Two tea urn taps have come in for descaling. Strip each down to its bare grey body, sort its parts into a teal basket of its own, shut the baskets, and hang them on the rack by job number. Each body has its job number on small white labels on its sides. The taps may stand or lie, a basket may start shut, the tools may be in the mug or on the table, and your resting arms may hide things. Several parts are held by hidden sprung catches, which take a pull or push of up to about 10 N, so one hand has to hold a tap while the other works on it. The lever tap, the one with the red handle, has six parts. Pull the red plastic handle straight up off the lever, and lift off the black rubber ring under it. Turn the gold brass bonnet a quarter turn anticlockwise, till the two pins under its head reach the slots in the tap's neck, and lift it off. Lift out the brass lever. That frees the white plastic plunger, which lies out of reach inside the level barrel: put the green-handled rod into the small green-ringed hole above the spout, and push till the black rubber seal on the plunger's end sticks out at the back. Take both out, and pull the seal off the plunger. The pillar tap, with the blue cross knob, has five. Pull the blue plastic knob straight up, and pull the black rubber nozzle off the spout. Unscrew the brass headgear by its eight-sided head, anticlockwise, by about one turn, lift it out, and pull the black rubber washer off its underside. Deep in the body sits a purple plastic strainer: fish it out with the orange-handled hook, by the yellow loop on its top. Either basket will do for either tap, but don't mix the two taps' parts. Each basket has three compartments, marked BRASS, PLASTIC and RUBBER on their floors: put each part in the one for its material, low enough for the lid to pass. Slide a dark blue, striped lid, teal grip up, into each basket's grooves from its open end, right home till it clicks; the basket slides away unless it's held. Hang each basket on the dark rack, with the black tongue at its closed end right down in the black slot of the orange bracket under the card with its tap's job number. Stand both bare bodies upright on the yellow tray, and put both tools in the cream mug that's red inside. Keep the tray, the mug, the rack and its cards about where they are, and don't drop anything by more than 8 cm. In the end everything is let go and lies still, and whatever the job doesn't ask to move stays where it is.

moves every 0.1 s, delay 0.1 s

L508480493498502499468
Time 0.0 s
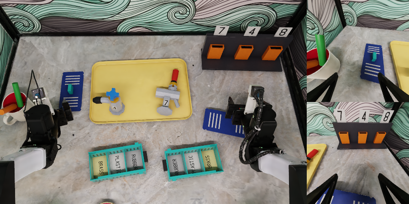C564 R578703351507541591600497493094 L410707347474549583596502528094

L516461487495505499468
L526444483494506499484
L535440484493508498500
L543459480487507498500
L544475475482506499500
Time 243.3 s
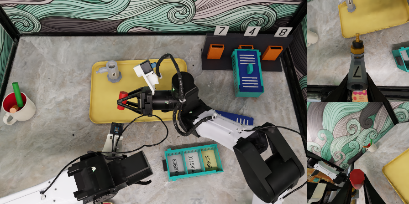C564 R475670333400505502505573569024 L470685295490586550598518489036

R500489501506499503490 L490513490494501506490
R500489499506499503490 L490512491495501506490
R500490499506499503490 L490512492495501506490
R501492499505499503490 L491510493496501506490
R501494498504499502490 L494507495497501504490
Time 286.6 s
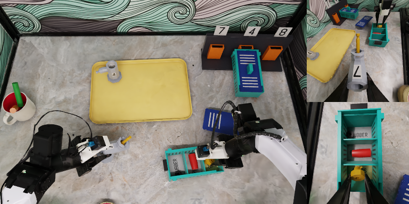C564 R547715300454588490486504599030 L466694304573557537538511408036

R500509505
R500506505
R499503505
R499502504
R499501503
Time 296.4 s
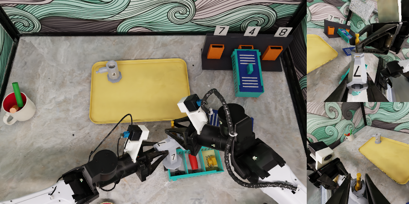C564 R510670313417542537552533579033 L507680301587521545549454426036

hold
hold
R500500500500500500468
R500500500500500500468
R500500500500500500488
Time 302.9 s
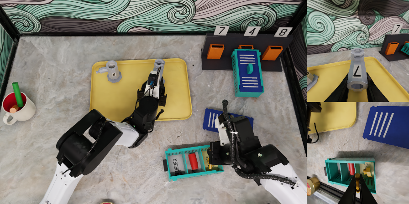C564 R545706306468590530595532506007 L502705375519510598598500480036

L493505506500496502490
L493505506499496502490
L494504505499497501490
L495504504499497501490
L497504502
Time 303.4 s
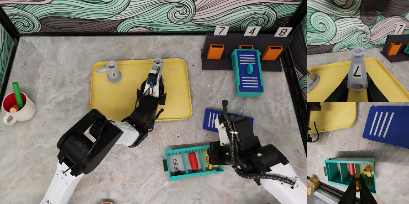C564 R545706305468590530595532506007 L501705376517509598599500483036

L499504500
L500504499
L500504499
L500504499
L500504499
L501504499
L500504499
L500504499
L500504499
L500504499
L500504499
L500503499
L500503499
L500503499
L500503500
L499503500
L499503500
L500503499
L500503499
L500503499
R498505500501500501494 L500501500
R496509501 L502500500500501500490
R497509500 L502500500500501500530
R499510498 L501500500500501500530
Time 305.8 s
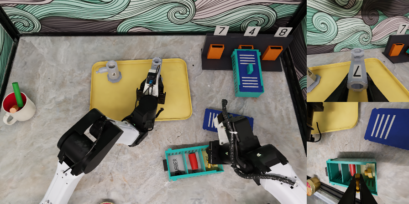C564 R543706306467589531594533507007 L501705376515509598599501484037

R501509497 L501499500500501500526
R501508497 L502495500
R502508496 L503493500503501498500
R502508496 L502493500503501498500
R502507497 L502493500503501498500
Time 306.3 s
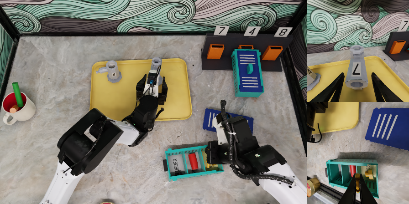C564 R543707306466589532594533507007 L500707376515512598599502484065

R501510499 L501494500502500498500
R501515500 L501496500
R501518500 L499494490
R500515502 L497491483
R499510504 L495490478
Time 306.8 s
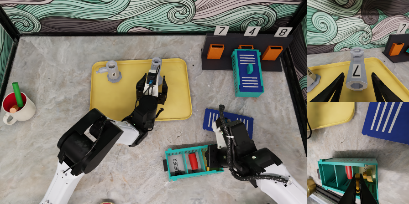C564 R544713305467590529594533506007 L500706376516510598599501484065

R499505505503500501494 L498484483
R499505504 L499477486503499497500
R499504503 L497478487503499497500
R500505502 L496483486
R500505502 L497485487
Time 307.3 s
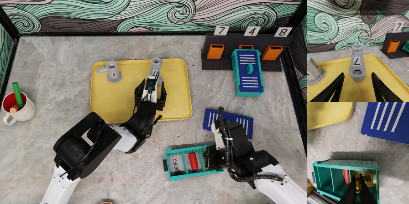C564 R544716305467589531594533507007 L499705370516511598599502483065

R500505501 L498485488
R500504501 L497485488
R500504501 L497485489
R500503501 L497485490
R500503501 L498487493
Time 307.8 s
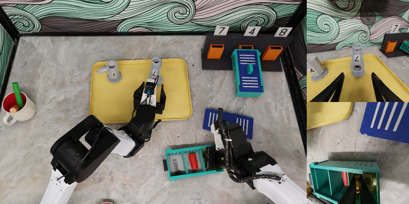C564 R543718306466589531594533507007 L499704366517511598599502483065

L498489495
L498490496
L498490496
L498490496
L498490496
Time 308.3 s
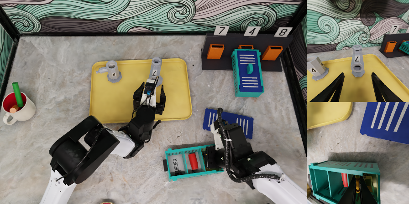C564 R543718306466589532594533507007 L499703365516510598599502483065

L499491497
L499495498
L499501499
L499503500
L500503500
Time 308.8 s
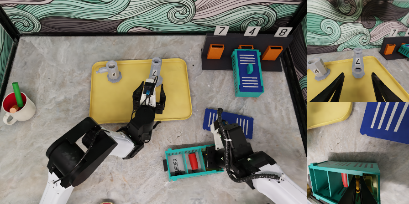C564 R543718306466589532594533507007 L498700365516509598599501484065

L500503500
L500503500
L500503500
L500502500
L500502500
L500503500
L500502500
L500502500
L500502500
L500502500
hold
hold
R500500500500500500514
R500500500500500500507
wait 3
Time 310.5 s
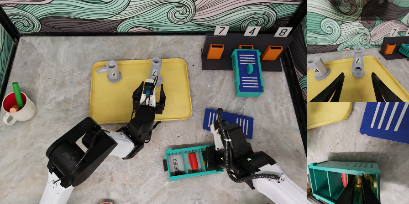C564 R543718306466589532594533507014 L498700365515509598599501484065

hold
hold
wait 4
R500491500 L485500499497497501471
R500483500 L470499498494495502471
R500475500 L458495497492493502484
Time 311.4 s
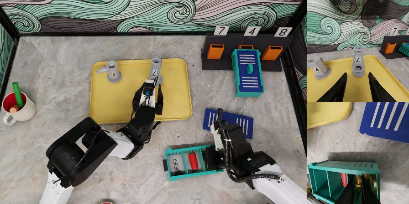C564 R544718305467589531594533507014 L497702363515512598599502485044

R499467503 L453485500493491501500
R499466503 L453483501493490500500
R500468500 L454489499492491501500
R497471500504502498540 L453496497490491502500
R493471502509504496540 L452498496489491503500
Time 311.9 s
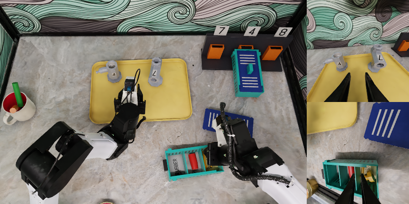C564 R543709306466588532594533507023 L479699362504522598600504495036

R490471504513506495527 L453497496489491502500
R490472512515508495507 L454497495490491502500
R490473519517511495500 L453498495489492502500
R490474524518512495500 L453500494489492503500
R487473529520512496500 L453500494488492503500
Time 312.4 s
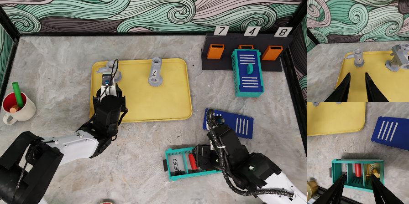C564 R537703305473586543596525510059 L461697361491533594600506507036

R486474533522512497500 L454500493488492503500
R485473535523512497500 L455500492488492503500
R485473536523512498500 L454500492488492503500
R484472538524512498500 L454499493489492503500
R483472538524512499500 L455498494489493503500
